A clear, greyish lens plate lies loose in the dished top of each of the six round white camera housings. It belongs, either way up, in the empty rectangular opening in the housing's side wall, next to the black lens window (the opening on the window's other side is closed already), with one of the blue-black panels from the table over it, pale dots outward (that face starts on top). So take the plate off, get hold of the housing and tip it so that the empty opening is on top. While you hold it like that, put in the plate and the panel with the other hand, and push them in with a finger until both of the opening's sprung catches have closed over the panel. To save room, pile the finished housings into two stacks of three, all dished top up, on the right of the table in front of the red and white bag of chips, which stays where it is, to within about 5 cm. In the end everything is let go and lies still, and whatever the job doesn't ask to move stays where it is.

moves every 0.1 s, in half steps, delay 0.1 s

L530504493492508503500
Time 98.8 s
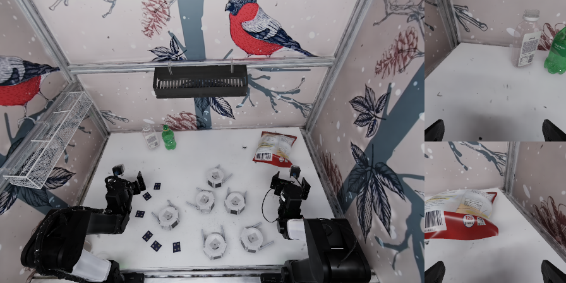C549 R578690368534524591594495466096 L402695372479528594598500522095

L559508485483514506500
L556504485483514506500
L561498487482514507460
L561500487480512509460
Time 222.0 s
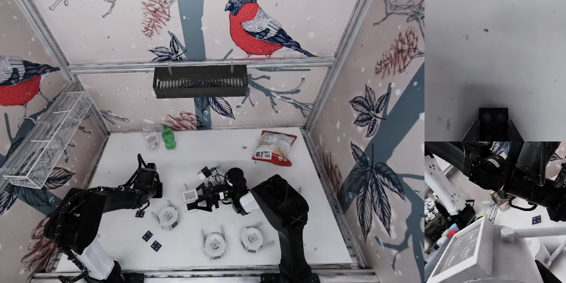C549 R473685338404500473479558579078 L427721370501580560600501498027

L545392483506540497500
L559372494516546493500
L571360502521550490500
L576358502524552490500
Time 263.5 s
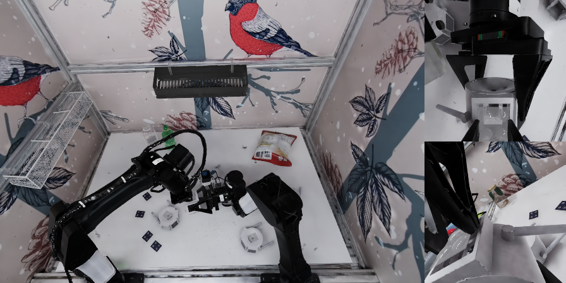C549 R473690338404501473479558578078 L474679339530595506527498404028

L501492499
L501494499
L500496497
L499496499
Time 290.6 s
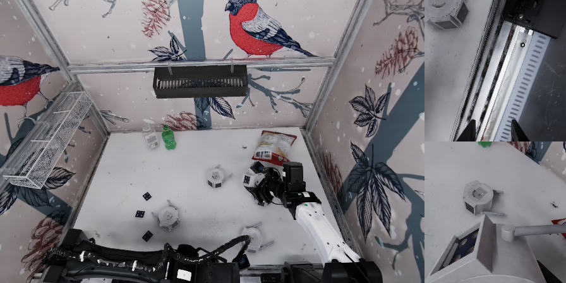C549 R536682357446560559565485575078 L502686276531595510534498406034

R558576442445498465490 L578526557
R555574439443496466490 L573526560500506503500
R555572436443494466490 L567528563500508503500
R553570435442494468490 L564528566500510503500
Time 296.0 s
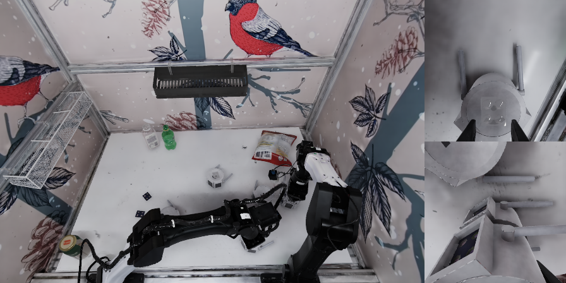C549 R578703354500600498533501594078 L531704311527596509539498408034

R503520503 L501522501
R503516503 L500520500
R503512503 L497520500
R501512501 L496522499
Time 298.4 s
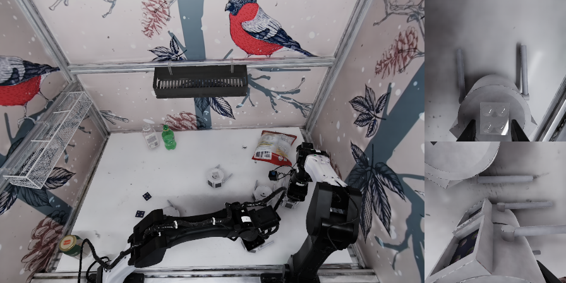C549 R579705354500600500534500594078 L531708311526596511540500408034

L501518499
L501512499
L503506500
L503504500
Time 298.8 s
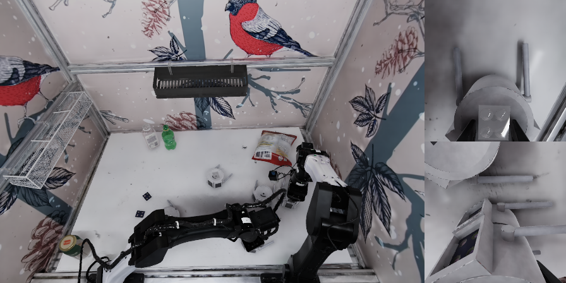C549 R579705354500600500534500594078 L531709311525596511540500408034

L500504500
L500504500
L500504500
L500504500
L499504499
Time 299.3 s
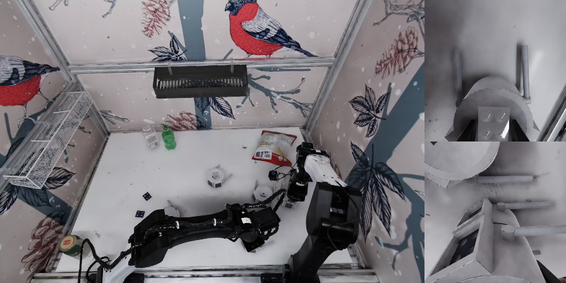C549 R579705354500600500534500594078 L532709311526596511540500408034

L499504499
L497504500
L497504500
R499502499497500500518 L496504499499500501487
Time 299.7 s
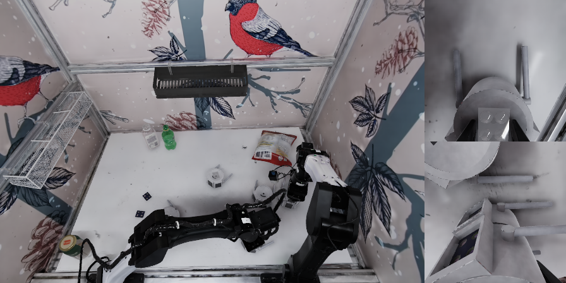C549 R579705354500600500534500594078 L532710311526596511540500408034

R499502499497500500518 L497504500499500501487
R499500499497500500514 L496502499499500501493
R500490500 L496502499499500501495
R501486501 L496502499499500501495
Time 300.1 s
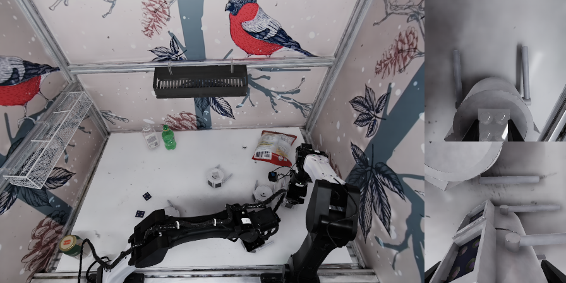C549 R579707354500600497535503594094 L532710311526596511540500408028

R501488501 L496502499499500501495
R501488501 L496502499499500501505
R500488503 L496502499
R500488503 L496502499
R501488504 L496502499
R503488506 L496502499
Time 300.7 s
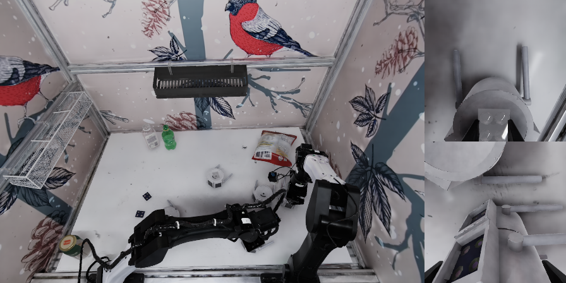C549 R578707353499600497535503594094 L532710311526596511540500408028

R503490506 L496502499
R501494504 L496502499
L496502499
L496502499
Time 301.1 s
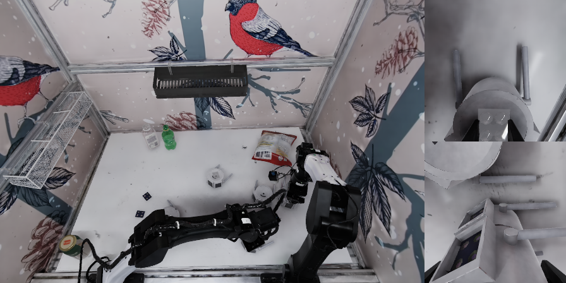C549 R579705354500600498535502594094 L532710311526596511540500408028

L496502499
L499478499500500497500
L500452500501500493500
L503424500503500486500
L504396501506500480500
L504396501506500480500
R500476497 L476384513504502482500
R500452494 L444384523503504486500
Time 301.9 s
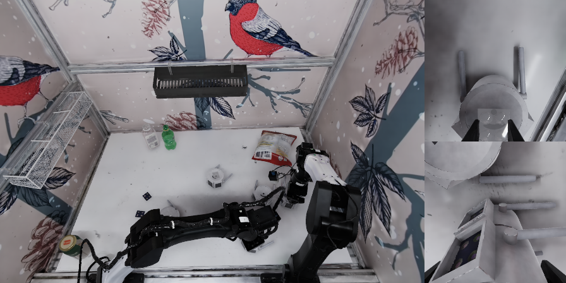C549 R579705354500600498535502594094 L532704311529595512540499408027

R500436494 L422392530501506493500
R499430493 L420398539501506493500
R497438489 L428408536501508493500
R476462465493510501500 L425420527501512496500
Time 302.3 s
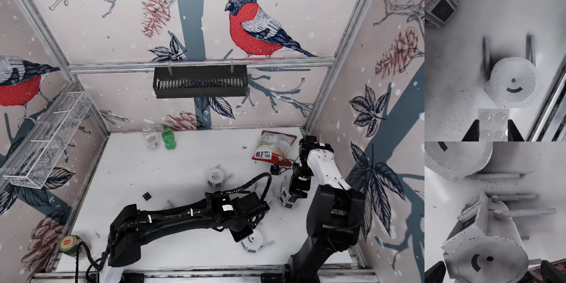C549 R579695356501600502535498594094 L521693316530594512541499409027

R453480442493520501500 L425424525501512496500
R437492430493526501500 L427424523501512496500
R430504426493530501500 L427422523501512496500
R433514428493536501500 L428422525503512494500
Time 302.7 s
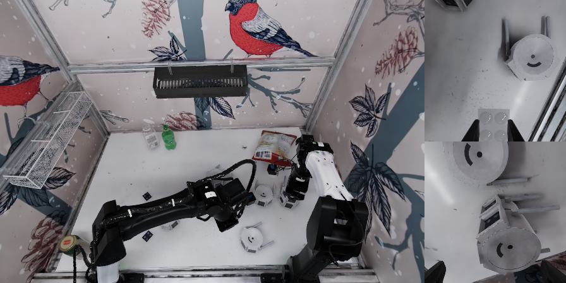C549 R574690351501600502540498592094 L510688321529595511539499408027

R436522428493538501500 L425426522501512496500
R453520448493530501500 L444438512501512496500
R454520452496532501500 L444438512501512496500
R450524448497534500500 L439438513501512496500
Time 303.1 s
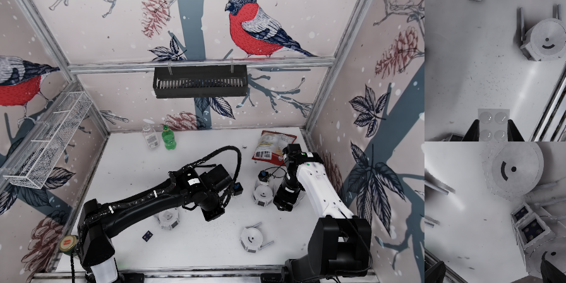C549 R563690340500600501554499584094 L499681327528596510537499407027

R437528435497536500500 L429434515500512494500
R453520454499528501500 L442436513501510493500
R456522459500532500500 L442436510503512494500
R452528458499534501500 L439436510501512496500
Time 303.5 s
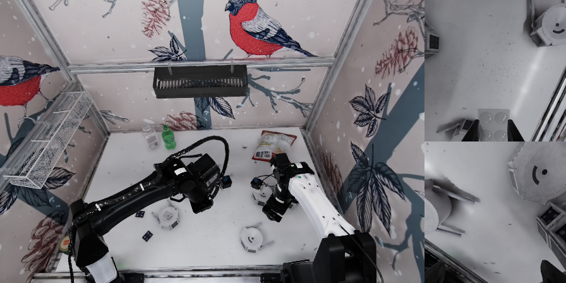C549 R554691331500600500564500577094 L489677331527596509536499407027

R439534442497536500500 L434432513501514496500
R454526458499530501500 L446430512503510491500
R454526461501534501500 L446424512506512489500
R453530462501536501500 L448424507506512489500
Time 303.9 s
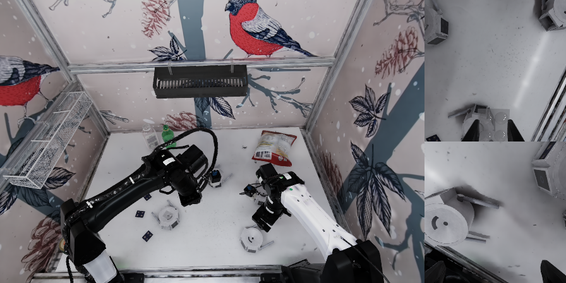C549 R546694324500600500572500569094 L480674335524597506535497406027

R449534458500534500500 L449424509506512491500
R456530462500532500500 L451428510506512491500
R473524479501528501500 L467438502506512491500
R479526485501524501500 L473446496504512490500
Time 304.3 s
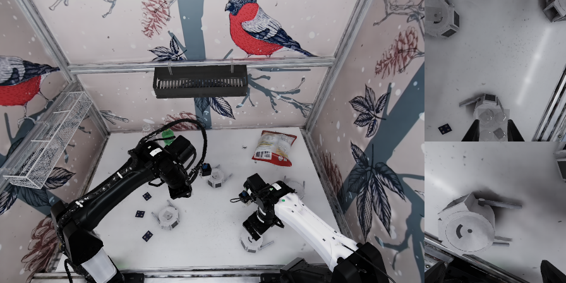C549 R539697317500600499580500560094 L472669338524597506532498405027

R482528487501520501500 L477448495504510490500
R481530485500516500500 L477446497507508490500
R483528486500514500500 L479446499507506490500
R486524489499514501500 L483448497507506490500
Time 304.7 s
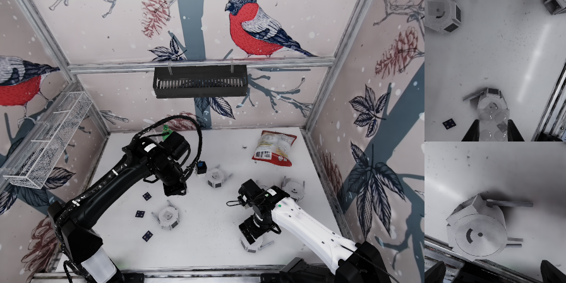C549 R536699314500600500585500553094 L469667339523597504530497405027

R487524490500512500500 L484448496507506490500
R487524490500510500500 L486448497507506490500
R486524489500508500500 L486450497507506490500
R489522492500508500500 L489454497506506489500
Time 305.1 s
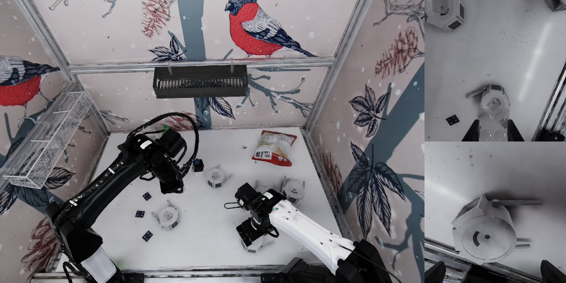C549 R534701312500600500587500549094 L466665340523597504530497405027

R493520496500506500500 L493460493506506489500
R497518497 L497462492506506489500
R499516499 L500462492507506490500
R500516497 L500462492507504490500
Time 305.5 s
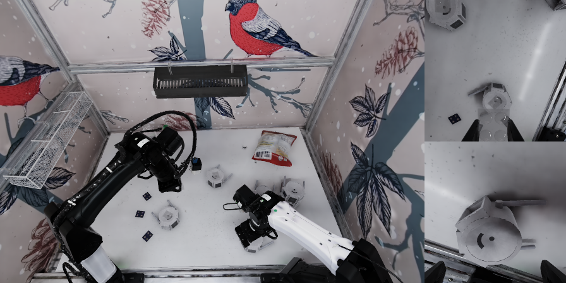C549 R533702312500600500589500546094 L465665341524597504529497404027

R500514497 L500462492507504490500
R500514497 L499464493506504491500
R499512499 L497472494504502493500
R497508500 L499484496
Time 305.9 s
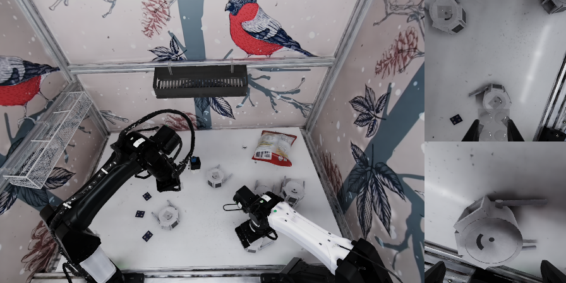C549 R533703312500600500589500546094 L465661340527596506527498404027

R499506501 L500500497
R500504500 L501506501
L501506501
L501506501
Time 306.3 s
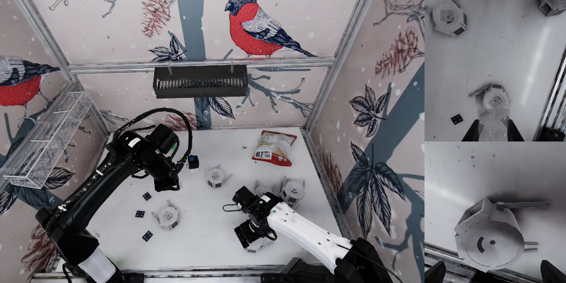C549 R533703312500600500589500546094 L465659339528596506527498404027

L501506501
L501506501
L501506501
L501506501
L500504503
L500504503
L501504501
L501504501
L500504503
L500504503
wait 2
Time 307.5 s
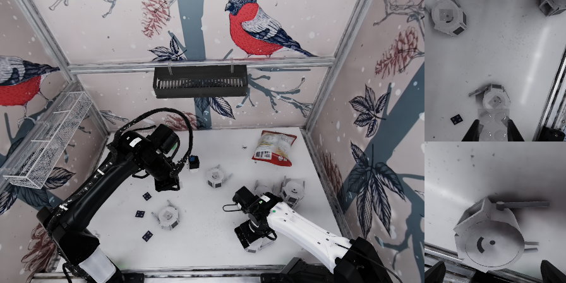C549 R533704312500600500589500546094 L465660340528596506527498404027

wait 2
R496520501
R492538503501502501500
R490538504
R487534510504502504500
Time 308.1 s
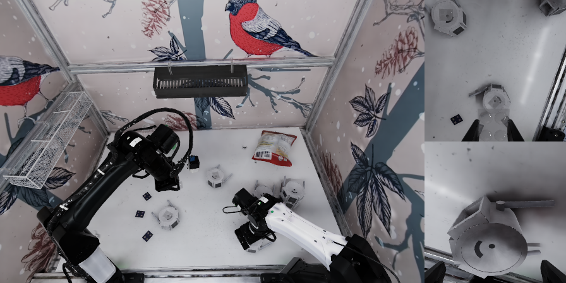C549 R534707310502600498589500546094 L465660340528596506527498404027

R486528514507502507500
R487530513506500506500
R489520511506500506500
R487516513506500506500
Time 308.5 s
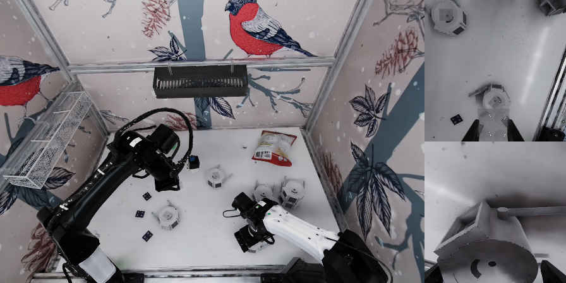C549 R534713310502600498589500546094 L465660340528596506527498404027

R489514511506502506500
R492518509
R493518507
R492512509
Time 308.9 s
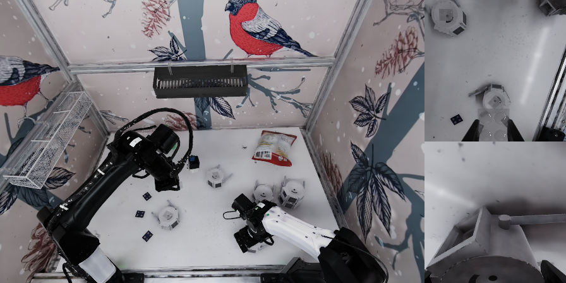C549 R533715311501600499589500546094 L465660340528596506527498404027

R492510509
R493510507503500503500
R494508506
R494506506
